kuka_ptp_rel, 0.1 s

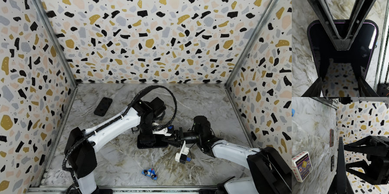R joints 25 80 28 26 -63 -112, 213 -39 167, 0 98 -20, 1 20 98, 8. L joints -48 101 93 -74 7 42, 219 30 172, 0 -18 -98, -100 1 0, 55. Camera -138 62 889, 65 -1 -76, 0 -100 1

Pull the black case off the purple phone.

R: PTP_REL {A1 0.07, A2 0.00, A3 0.05, A4 -0.06, A5 0.10, A6 -0.02}
R: GRIP(0.0)
L: PTP_REL {A1 0.00, A2 0.05, A3 0.02, A4 -0.01, A5 0.00, A6 -0.01}
L: GRIP(54.5)
